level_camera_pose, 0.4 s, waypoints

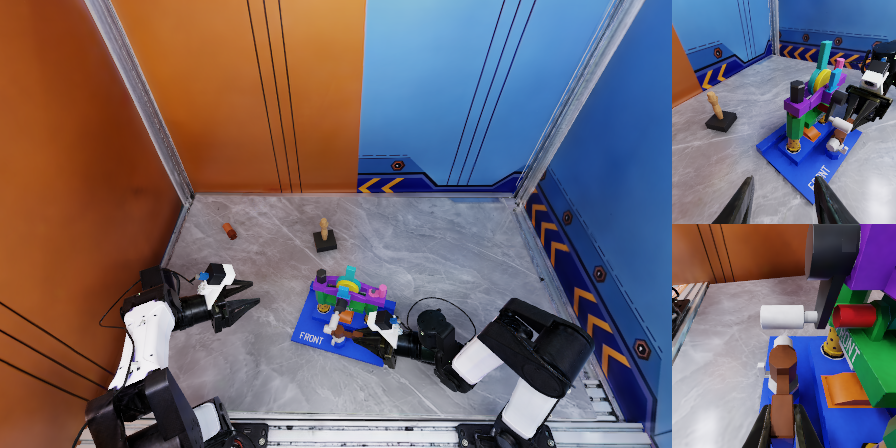R 49 797 340, -93 25 27, 27 0 96, 14. L -193 669 383, 85 25 46, 47 1 -88, 45. Camera 872, -1 75 66, 100 1 0
R512699335407525527527500596014 L452667346585525546547501412045

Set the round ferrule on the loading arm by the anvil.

R513702335407525528528499596000 L452667346585525546547501412046
